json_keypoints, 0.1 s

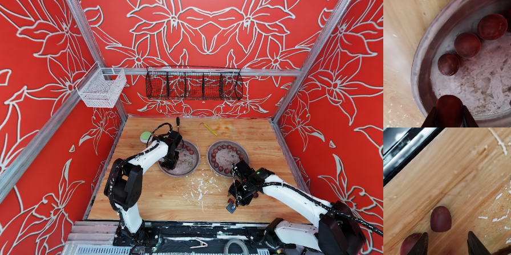R 156 -146 58, -5 30 -95, 67 72 19, 42. L 325 166 69, 10 -4 -99, 95 -29 10, 29. Camera -92 60 861, 66 0 -75, 1 -100 1
{"right": {"points": [162.0, -181.8, 172.7, 134.9, -168.4, 52.5, 176.5, -124.0, 64.0]}, "left": {"points": [312.9, 170.8, 188.4, 347.8, 159.2, 71.6, 301.3, 173.3, 66.6]}}

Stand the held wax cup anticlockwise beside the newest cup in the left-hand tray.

{"right": {"points": [165.2, -179.1, 167.4, 134.7, -167.5, 47.9, 176.3, -122.8, 57.6]}, "left": {"points": [315.6, 169.7, 182.5, 345.6, 159.6, 64.7, 304.3, 172.2, 61.1]}}
